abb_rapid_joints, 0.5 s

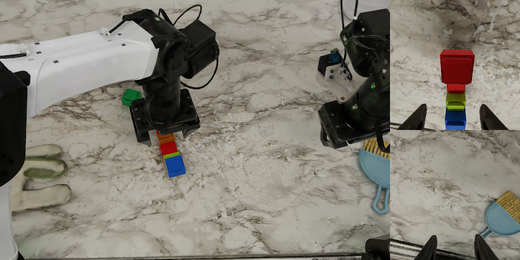R joints 13 71 57 -67 0 -3, 216 -253 127, 15 4 -99, 28 -96 0, 48. L joints -46 112 88 -67 1 -62, 249 46 79, -1 1 -100, 27 -96 -2, 61. Camera -115 1 697, 52 -1 -86, -2 -100 0
T_ROB_R: MoveAbsJ [13.2,71.4,56.8,-66.6,0.2,-3.5], vmax, fine, tool0;
T_ROB_R: g_MoveTo 48.0;
T_ROB_L: MoveAbsJ [-46.0,111.8,88.1,-67.4,0.7,-61.9], vmax, fine, tool0;
T_ROB_L: g_MoveTo 60.8;

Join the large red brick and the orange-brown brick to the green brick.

T_ROB_R: g_MoveTo 47.5;
T_ROB_L: MoveAbsJ [-46.0,114.2,81.7,-57.7,0.6,-61.6], vmax, fine, tool0;
T_ROB_L: g_MoveTo 62.2;
